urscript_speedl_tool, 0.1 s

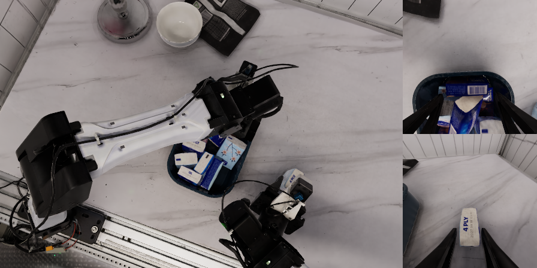R 198 694 31, 50 50 71, 82 -1 -57, 41. L 66 680 200, 14 94 30, 91 0 -42, 90. Camera 751, 0 98 22, 100 0 0

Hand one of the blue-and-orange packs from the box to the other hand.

speedl(in_tool([0.000, 0.000, 0.000, 0.00, 0.00, 0.00]), a=5) # right
rq_move(138) # right
speedl(in_tool([0.003, -0.001, 0.049, 0.00, 0.00, 0.00]), a=5) # left
rq_move(0) # left
